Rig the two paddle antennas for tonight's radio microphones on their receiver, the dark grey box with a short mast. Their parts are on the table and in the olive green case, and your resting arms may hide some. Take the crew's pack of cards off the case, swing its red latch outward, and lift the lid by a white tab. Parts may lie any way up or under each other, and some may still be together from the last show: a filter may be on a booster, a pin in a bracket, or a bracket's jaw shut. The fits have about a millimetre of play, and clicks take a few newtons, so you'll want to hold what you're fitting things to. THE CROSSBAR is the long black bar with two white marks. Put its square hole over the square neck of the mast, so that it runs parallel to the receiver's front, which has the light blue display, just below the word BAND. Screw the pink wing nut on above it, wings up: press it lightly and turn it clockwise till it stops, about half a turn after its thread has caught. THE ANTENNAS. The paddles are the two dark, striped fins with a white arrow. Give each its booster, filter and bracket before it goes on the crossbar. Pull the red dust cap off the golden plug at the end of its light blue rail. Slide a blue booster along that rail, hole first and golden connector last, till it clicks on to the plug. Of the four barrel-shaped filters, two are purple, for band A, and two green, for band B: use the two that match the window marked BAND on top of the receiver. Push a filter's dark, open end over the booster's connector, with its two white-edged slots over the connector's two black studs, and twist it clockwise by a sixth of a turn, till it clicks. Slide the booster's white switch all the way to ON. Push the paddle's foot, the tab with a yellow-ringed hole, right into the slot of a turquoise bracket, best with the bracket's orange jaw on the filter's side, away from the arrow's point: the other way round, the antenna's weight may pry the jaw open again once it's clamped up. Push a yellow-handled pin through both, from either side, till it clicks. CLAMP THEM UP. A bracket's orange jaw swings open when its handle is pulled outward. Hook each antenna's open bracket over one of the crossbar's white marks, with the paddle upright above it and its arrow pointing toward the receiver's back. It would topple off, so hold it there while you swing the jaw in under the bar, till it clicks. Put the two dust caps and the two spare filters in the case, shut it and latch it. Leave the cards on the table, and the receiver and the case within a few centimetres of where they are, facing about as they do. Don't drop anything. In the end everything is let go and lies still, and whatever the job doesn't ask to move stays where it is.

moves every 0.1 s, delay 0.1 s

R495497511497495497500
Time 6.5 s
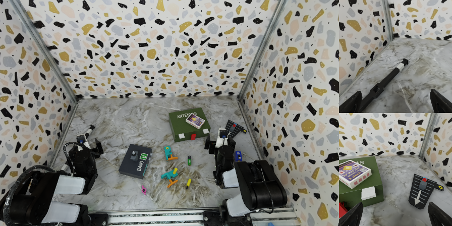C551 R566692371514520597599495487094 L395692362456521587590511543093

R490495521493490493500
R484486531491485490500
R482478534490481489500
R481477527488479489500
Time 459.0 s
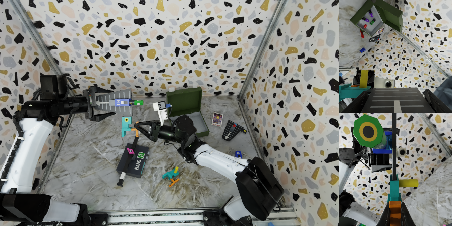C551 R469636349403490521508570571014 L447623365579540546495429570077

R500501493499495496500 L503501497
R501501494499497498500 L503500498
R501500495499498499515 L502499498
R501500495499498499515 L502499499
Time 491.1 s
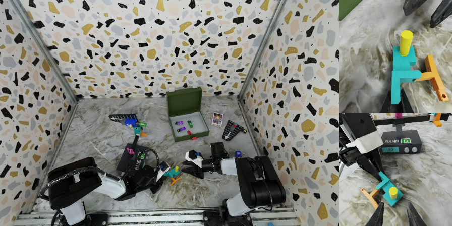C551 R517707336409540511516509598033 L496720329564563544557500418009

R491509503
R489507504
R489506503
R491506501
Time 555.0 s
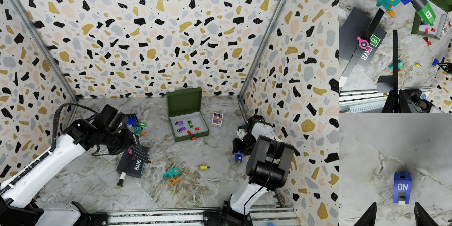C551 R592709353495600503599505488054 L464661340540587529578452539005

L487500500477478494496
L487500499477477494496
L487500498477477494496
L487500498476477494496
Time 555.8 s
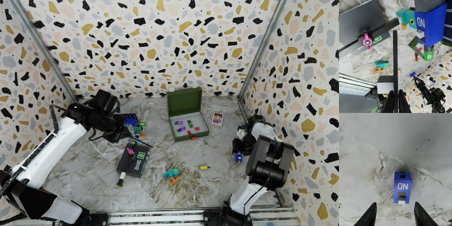C551 R592709353495600502599505488054 L459658350543587522545458579005

L493503488484491498496
L493503488484491498496
L491502491484489497496
L491502491484488497496
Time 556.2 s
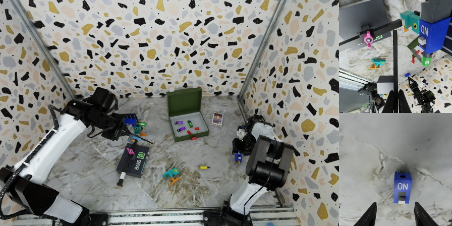C551 R592709353495600502599505488054 L458657352545587520535462586005

L493502489485491498496
L495503486487495499496
L496504484489497499496
L496504483489498500496
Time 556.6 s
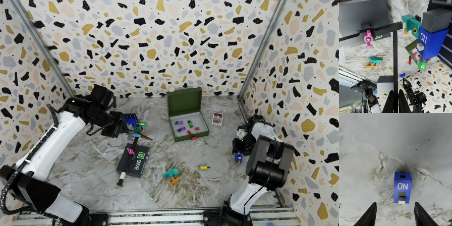C551 R592709353495600502599505488054 L457656354546587519527466590005

L495504484490498500496
L495504484490499501496
L496504485491499501496
L497503488493500501496
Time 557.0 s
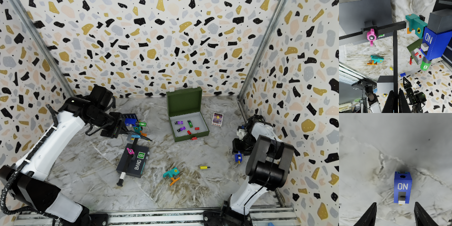C551 R592709353495600502599505488054 L456657352546587517526469591005

L498503491495500501496
L499502495
L499501498
hold
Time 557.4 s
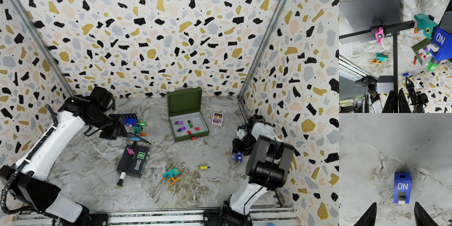C551 R592709353495600502599505488054 L456657350545588512526474593005

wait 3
R506508499499501499500
R510514498498502498500
R511516499497503498500
R509517501499503498500
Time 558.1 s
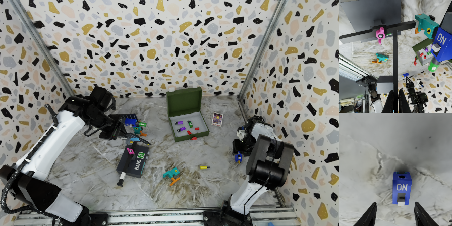C551 R593711352495600500599505487054 L455657349545588512526474593005

R507515503
R505513504
R504512503
R504510503
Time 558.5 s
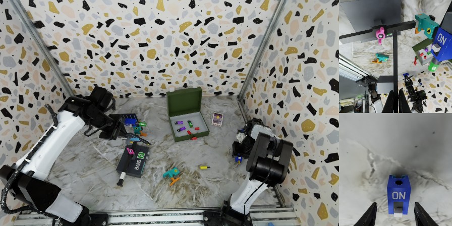C551 R594716352496600499599504487054 L455657349545588512526474593005

R503510501
R503510501
R503510501
R503507502
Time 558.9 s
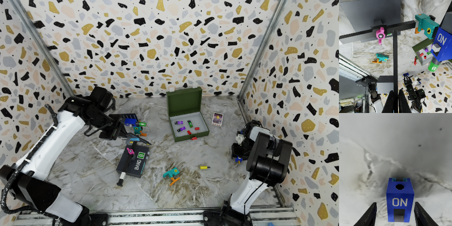C551 R593719351496600499599504487054 L455657349545588512526474593005

R504504503
R504502503
R504501503
R504501502501501499491
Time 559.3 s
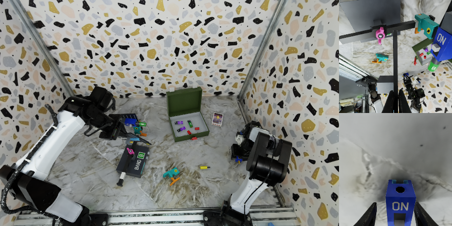C551 R593720351496600499599503487054 L455657349545588512526474593005

R504501502501501499491
R503501502500501499482
R502501502500501499482
R501501501500500500482
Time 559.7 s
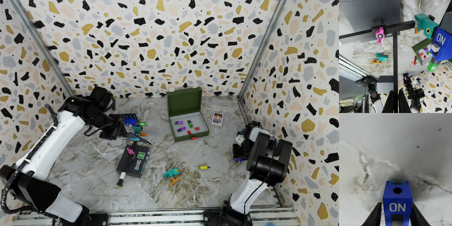C551 R594720351497600500599503486035 L456657350545588512526474593005

R501499502501500500482
R500499502501500500482
R500499502501500500491
R500499502501500500491
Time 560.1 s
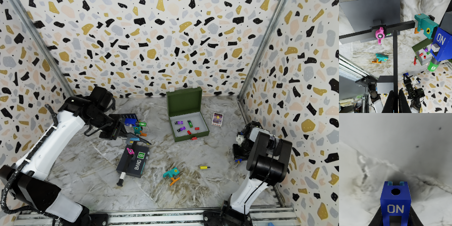C551 R594720351497600499599502485028 L456657350545588512526474593005

R500499502501500500491
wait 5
L503499487504505502496
L506498475508510505496
L506498461512515507496
L505497451515519508496
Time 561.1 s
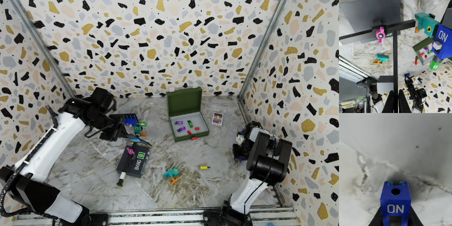C551 R594720351497600500599502485028 L457657347544589513530472591005

L500498464512515507496
L497501469513515508496
L497506469514516509496
L497511469516519510496
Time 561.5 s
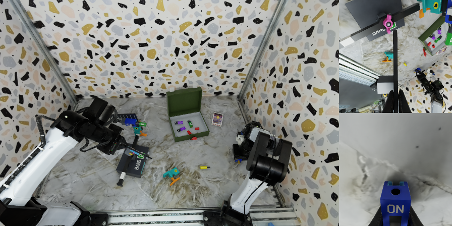C551 R594720351497600500599502485028 L458656334542589517546463581005

L498507473518521510496
L499506487520521510496
L501509496520522511496
L504511502520522511496
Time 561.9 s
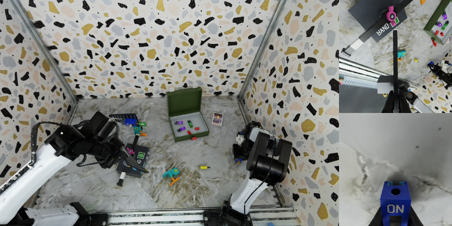C551 R594720351497600500599502485028 L459657325539590521565457563005

L505510505520522511496
L508508508520523511496
L509506509521523511496
L510506511521523512496
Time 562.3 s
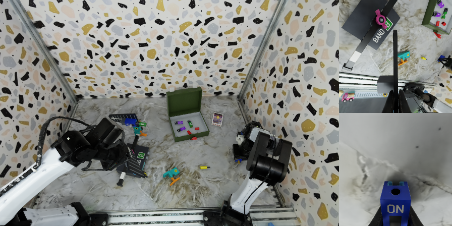C551 R594720351497600500599502485028 L461660325536590526580456541005

L511508512520523513496
L512509514520523513496
L513510515520523514496
L514511514520523514496
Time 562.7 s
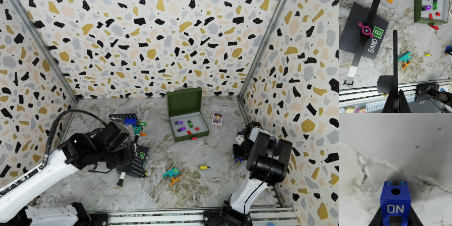C551 R594720351497600500599502485028 L465662327534588533590460515005

L515509515520523514496
L515509515520522515496
L516508516521522515496
L517509515521522515496
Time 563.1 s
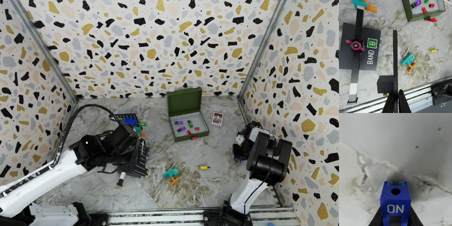C551 R594720351497600500599502485028 L470665329531587538595471489005

L516509515520522515496
L517508516520522516496
L517508516521522516496
R501488500 L518508515521521516496
